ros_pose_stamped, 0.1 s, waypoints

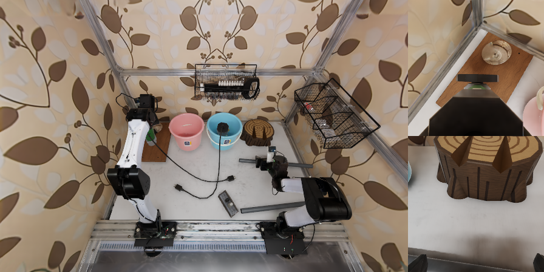R 371 -298 74, 89 2 -46, 3 -100 1, 93. L 447 375 302, 56 40 -73, 54 -84 -5, 62. Camera -126 64 888, 63 1 -77, 0 -100 -1
right_pose: {position: {x: 0.3713, y: -0.2983, z: 0.0737}, orientation: {x: -0.853, y: -0.014, z: -0.522, w: 0.002}}
right_gripper: {position: 0.0934}
left_pose: {position: {x: 0.4466, y: 0.3752, z: 0.3018}, orientation: {x: -0.894, y: -0.254, z: -0.347, w: 0.127}}
left_gripper: {position: 0.0622}

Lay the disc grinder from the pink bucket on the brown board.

right_pose: {position: {x: 0.3714, y: -0.2983, z: 0.0738}, orientation: {x: -0.853, y: -0.014, z: -0.522, w: 0.002}}
left_pose: {position: {x: 0.4631, y: 0.3753, z: 0.3096}, orientation: {x: -0.881, y: -0.258, z: -0.381, w: 0.115}}
left_gripper: {position: 0.0218}
